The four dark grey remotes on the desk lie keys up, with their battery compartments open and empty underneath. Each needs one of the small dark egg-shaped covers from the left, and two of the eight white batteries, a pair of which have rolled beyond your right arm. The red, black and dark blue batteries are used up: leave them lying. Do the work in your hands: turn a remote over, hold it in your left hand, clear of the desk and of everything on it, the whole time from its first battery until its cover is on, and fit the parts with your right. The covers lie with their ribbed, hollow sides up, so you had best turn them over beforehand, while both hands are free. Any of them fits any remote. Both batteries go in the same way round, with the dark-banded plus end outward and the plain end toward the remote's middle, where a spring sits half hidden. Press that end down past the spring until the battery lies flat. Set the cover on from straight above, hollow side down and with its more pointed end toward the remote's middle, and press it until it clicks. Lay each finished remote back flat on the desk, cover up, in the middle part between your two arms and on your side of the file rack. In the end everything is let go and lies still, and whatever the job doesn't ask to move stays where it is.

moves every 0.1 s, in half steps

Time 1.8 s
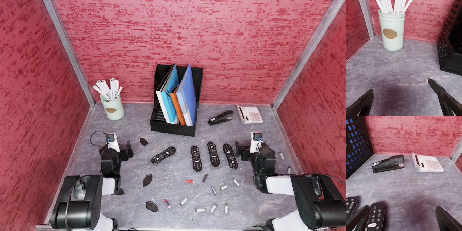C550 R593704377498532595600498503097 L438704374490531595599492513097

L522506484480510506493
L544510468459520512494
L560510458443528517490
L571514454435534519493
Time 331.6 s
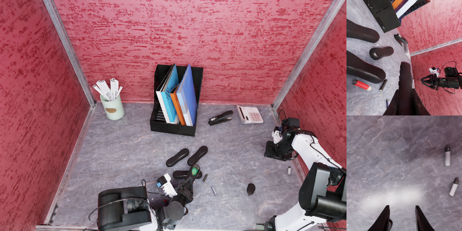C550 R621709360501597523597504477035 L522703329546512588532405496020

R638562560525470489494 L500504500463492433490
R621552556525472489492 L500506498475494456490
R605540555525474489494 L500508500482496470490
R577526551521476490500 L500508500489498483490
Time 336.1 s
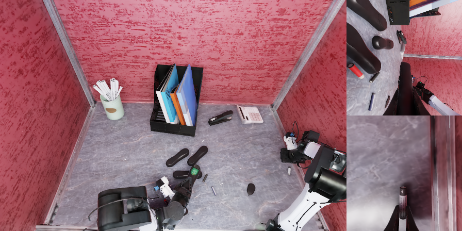C550 R646729369502593536600501491009 L522704329547513588506401512020

R454418486496504501491
R410402481493508503491
R371398471489510504491
R350410458484512509491
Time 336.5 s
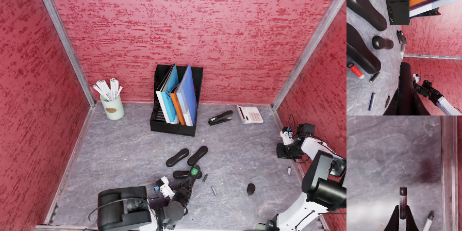C550 R633716368502594534600502490009 L522704329547513588506401512020

R351430442478518510491
R357442433475522511491
R357448431474524509491
R355450430474526509491
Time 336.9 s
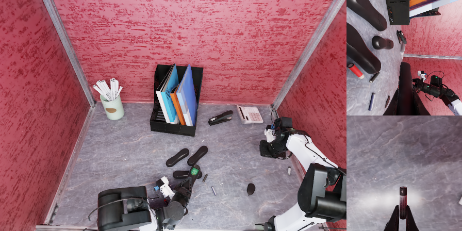C550 R608708361498597523599505486009 L522704329547513588506401512020

R357450433476526507491
R362444438480528506491
R365438445483528504491
R365436445483530503491
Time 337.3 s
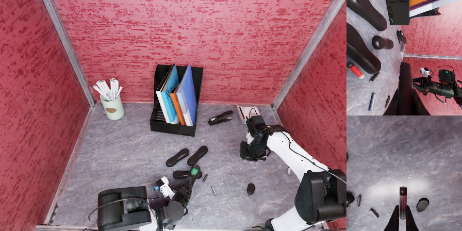C550 R583703353496599512598506479009 L522704329547513588506401512020

R365438445483530503491
R365446443479530502491
R369454441475530501491
R369456441473530500491
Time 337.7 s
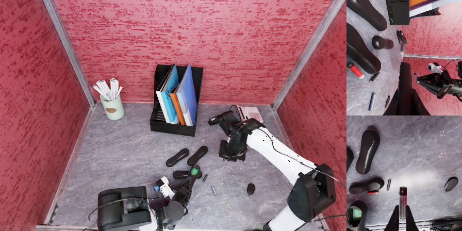C550 R558695347495600505595506471009 L522704329547513588506401512020

R366460439473528500491
R364464436473528500491
R365486434473526500491
R367502435473526500491
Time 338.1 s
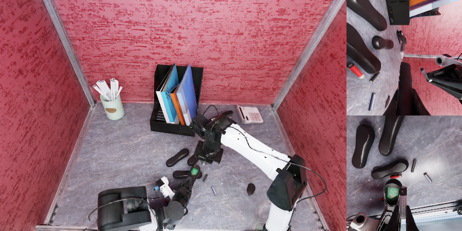C550 R533692340493600495593504462009 L522704329547513588506401512020

R417514450478522499491
R462514467486516497491
R500506482492512498491
R508502491496508499491
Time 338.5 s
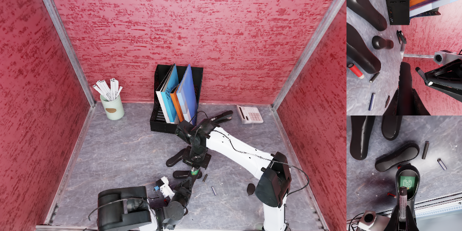C550 R524695336493599490590501457009 L522704329547513588506401512020

R508500491
R508494493
R505490495
R507490495
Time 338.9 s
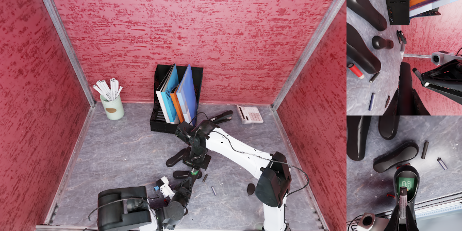C550 R525697335494599489589500455009 L522704329547513588506401512020

R507488495
R507488495
R507490495
R507490495
R508490493
R505490495
R503492495
R503496497
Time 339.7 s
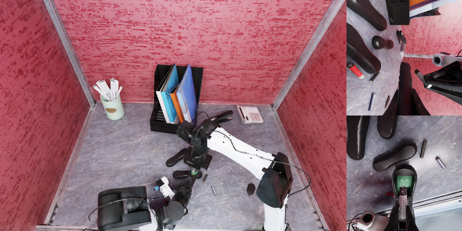C550 R525695335493599488589501455009 L522704329547513588506401512020

hold
hold
hold
R504508499491500504491
R508514500484500507491
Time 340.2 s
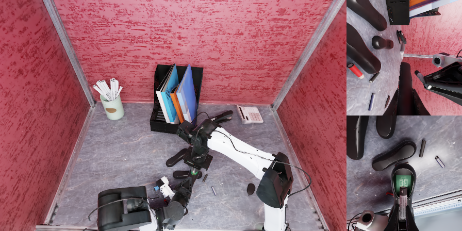C550 R526695335493599488589500455009 L522704329547513588506401512020

R510518500480500508491
R508518500479498510491
R501522496484496507491
R497528493487494503491
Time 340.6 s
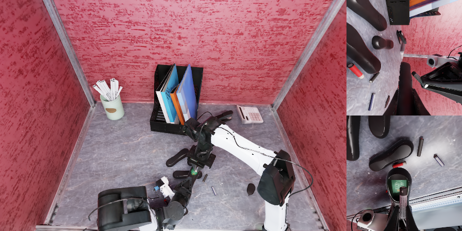C550 R528696335488597480588500452009 L522704329547513588506401512020

R493528494492494500491
R492526500496494501491
R493526505
R493524505
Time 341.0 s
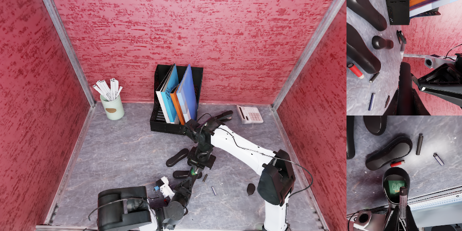C550 R529698334488597478588500453009 L522704329547513588506401512020

R492520507
R492518507
R492518507
R492518507
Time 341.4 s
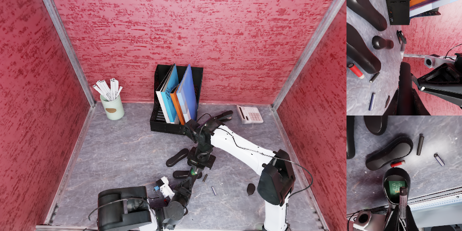C550 R528698334488597478589500454009 L522704329547513588506401512020

R493516505
R495516503
R500512502
R500504500
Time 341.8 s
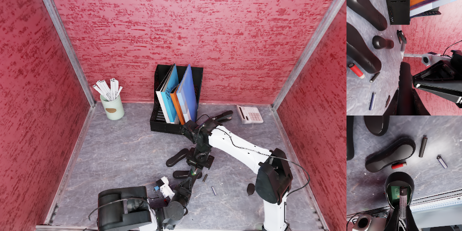C550 R528700335488597477589500455009 L522704329547513587506401512020

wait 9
R502498502
R502498502
R501494504500502500514
R501492504500502500508
R501492504500500498506
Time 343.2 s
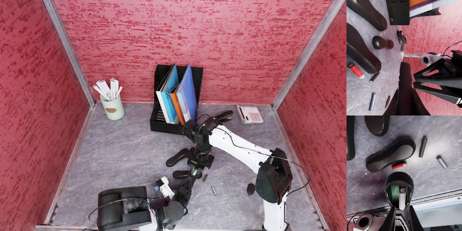C550 R528700335488597477589500454018 L522704329547513588506401512020

R500496502
R498496500507500495500
R498498498514502491500
R499496496519502488500
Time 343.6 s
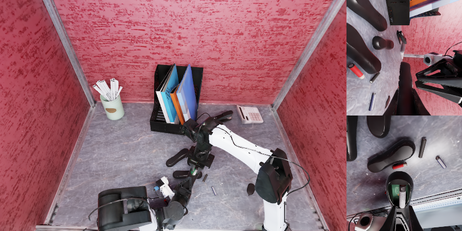C550 R528699336490597479589499454017 L522704329546513588506401512020

R497492495526502485500
R498490498522502490500
R502488502518502494500
R505490505513504499500
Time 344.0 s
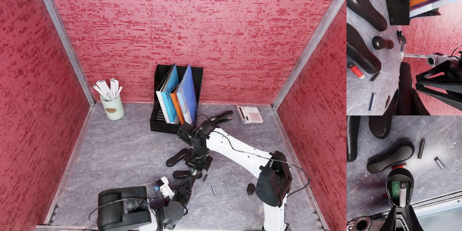C550 R527699334495599485589498455017 L522704329546513588506401512020

R503492505510502500500
R503492505508502500500
R502490502508502500500
R502490502506502501500
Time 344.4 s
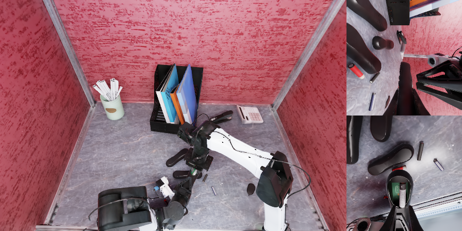C550 R527698335495599487589499454017 L522704329546513588506401512020

R502494500
hold
hold
hold
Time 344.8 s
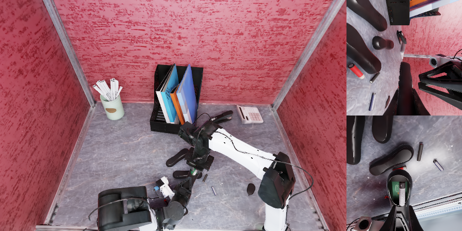C550 R528698335494599489588500453017 L522704329546513588506401512020

hold
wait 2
R497508497500498498489
R495512497500496498489
R495516497
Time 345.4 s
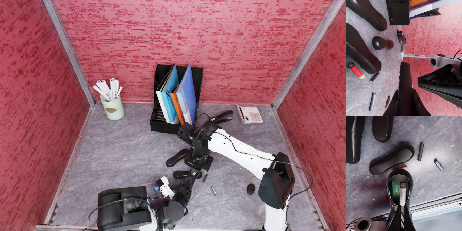C550 R527698335495599489589500454003 L522704329546513588506401512020

R496518499
R500522502
R500522502
R499542496 L502482500
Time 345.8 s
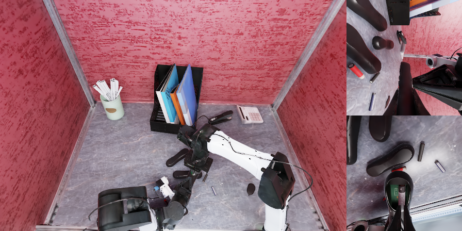C550 R527701334495599489589499454003 L522704329546514588507401512020

R497554493 L502470500
R498560491 L502458500
R497554493 L501442504503496488490
R498544498 L505436507506494481490
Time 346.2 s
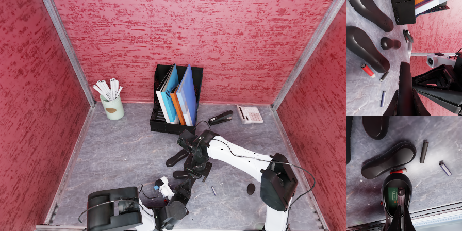C550 R527707333493599490589502455003 L521707328547523586519403515020

R502532500 L506434509507494475490
R504526501 L510430510509494469490
R506526501 L510428510509494467490
R506524499492500488500 L512428509509494467490
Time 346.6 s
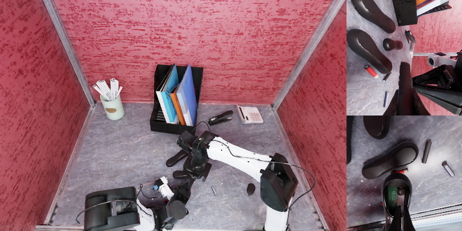C550 R526707333493599491589502455003 L520708328546524585521403516020

R508526500490498479500 L512428509509494467490
R508524500485498472500 L512428509509494467490
R508528500484496468500 L512432509509494469490
R511532498483496466500 L515438507509496469490
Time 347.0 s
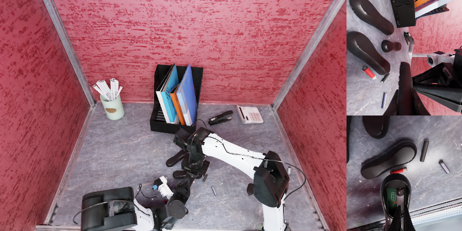C550 R525706333500599486590494456003 L520706329545523586520403515020

R513534497483496466500 L517442506508496471490
R513538495486496470500 L517444506508498471490
R512540492490498478500 L515448505508498473490
R509532496491498484500 L511460504507498475490
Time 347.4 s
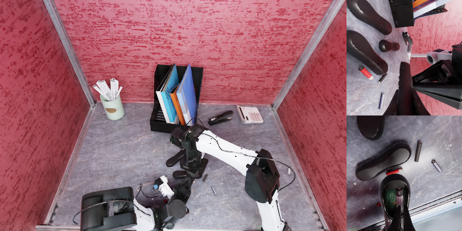C550 R526704334508598483589486457003 L521705329545522587518403515020

R507526497493498486500 L512468503507498475490
R506522499490498488500 L509476504507498475490
R504526501490498488500 L507488504506498481490
R502528500490498490500 L505498503503498484490
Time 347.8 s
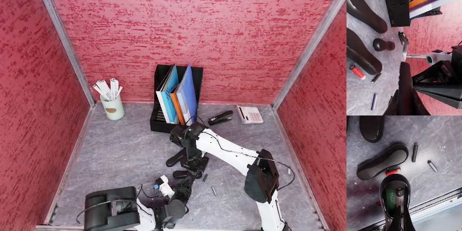C550 R527702334510598484589484457003 L521702330545517588511402513020

R500526500490500492500 L504506501503500488490
R498522500489500494500 L502512500502500492490
R498524500489500494500 L502516500
R497528497489500496500 L500518498
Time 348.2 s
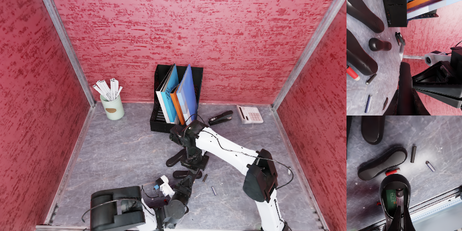C550 R527700335512598485589483457003 L522701330545513589506401511020

R497532495489500496500 L501520496
R495532495489500496500 L499522496
R495532495489500496500 L499522496
R495532495489500496500 L499522496
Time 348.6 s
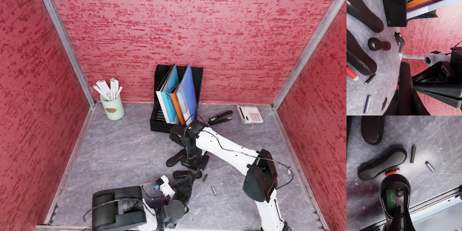C550 R527700335512598485589483457003 L522701330545512589505401511020

R495534495489500496500 L499522496
R495532495489500496500 L497520495499504506490
R493532494488500497500 L497518495499504506490
R493530494488500497500 L497518495499504506490
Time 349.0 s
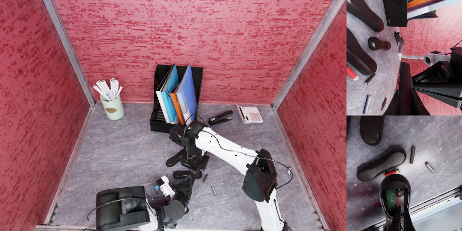C550 R528700335513598485588482457003 L522702330545511589504401511020

R493530494488500497500 L497516495496504507490
R493530494488500497500 L497516495496504507490
R493526496490500498500 L497514495499502506490
R494520499494500501500 L497508497
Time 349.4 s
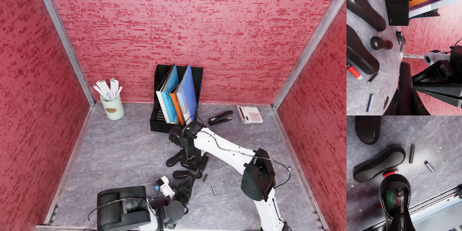C550 R528702335514598483588480457003 L522703330546513588505401512020

R494518499 L496506499
R494516499 L496504499
R494516499 L498504500
R496514499
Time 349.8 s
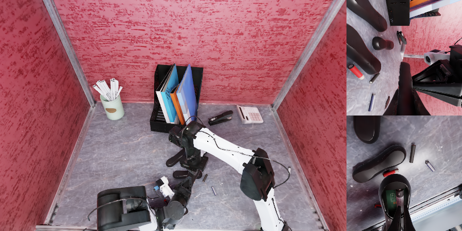C550 R527703334514597482588479457003 L522704330546513588506401512020

R496512499
R496510499
R496510499
R498510502
R498508500
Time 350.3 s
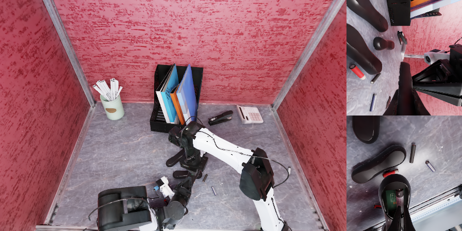C550 R527703334514597481588479458003 L522704330546514588507401512020

R498506500 L500496500
R496506499 L500496500
R496506499 L500494502
R496504501 L500494502
R498504502 L500494502
R496506501 L500496502
R496506501 L500496502
R496506499 L500496502
R496506501 L500496502
R495496503
R495486505 L500500500
R497458505504500511500
R501432506510502522500
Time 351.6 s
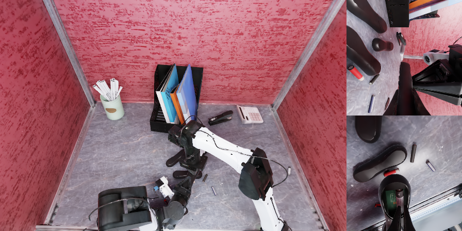C550 R527702335513597481588480458003 L521703330545512589505401511020

R503430505516502532500 L504506499
R503430505520504539500 L502510498497504505490
R551436511523502527500 L503522497496504511490
R597440517523500515500 L499534496494504517490
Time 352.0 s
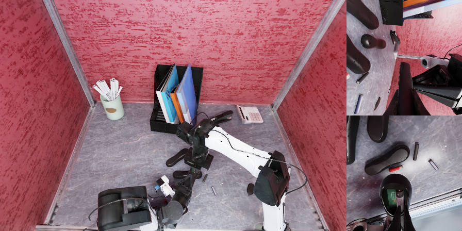C550 R530697335499599486589494455003 L523699330546507589497400509020

R637454519524498503500 L495540495493504521490
R656464525527498498500 L493542496493502521490
R658478527529494496500 L493544496493502523490
R653490531532492495500 L493544494493502523490
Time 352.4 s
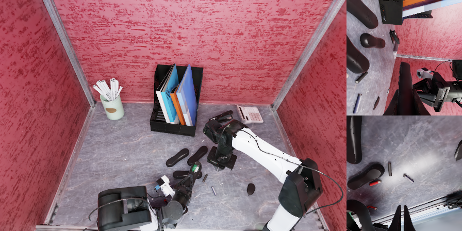C550 R554697337500600491587496451003 L523699330546507589497400509020

R653496533534490493505 L493542496493502521490
R652498534535488491505 L493536496494502519490
R652498536537488489505 L492528498497500516490
R651498538537486489500 L494520499497500512490
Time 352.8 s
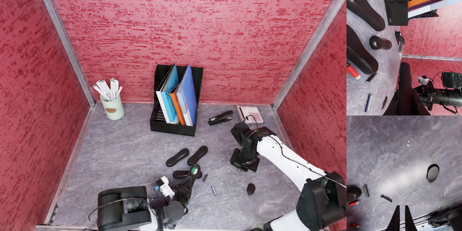C550 R579703339502600499587498450007 L522703330546512588504401511020

R654500537535486487506 L496510499
R653498539536484485505 L498504500
R653498539536484483506
R651498540536482483500
